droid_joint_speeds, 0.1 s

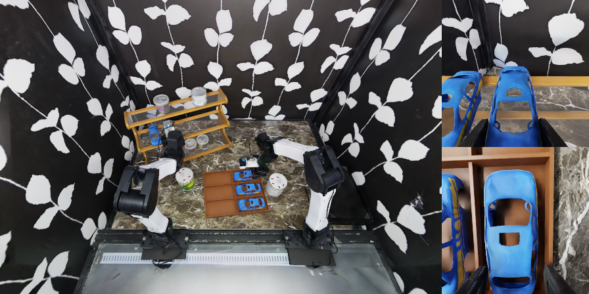R joints 26 113 76 -48 -20 -70, 316 -100 39, -6 34 -94, 100 8 -4, 57. L joints -8 91 44 30 -30 -8, 452 327 189, 89 38 -26, 39 -92 0, 50. Camera -158 75 873, 61 0 -79, 1 -100 1

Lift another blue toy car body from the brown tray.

[0.00, 0.01, 0.01, 0.01, 0.00, 0.00, 0.38, 0.00, 0.01, 0.00, 0.01, 0.00, 0.00, 0.92]
